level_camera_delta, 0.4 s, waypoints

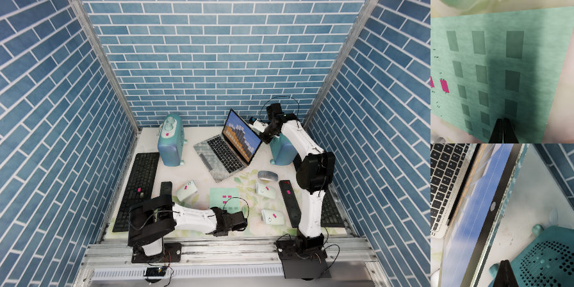R 255 716 644, -16 90 41, 60 -24 76, 0. L 26 869 260, 5 91 42, 3 42 -91, 0. Camera 884, 0 77 64, 100 0 0

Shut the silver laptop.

R466482480503498500500 L499506496496501500500
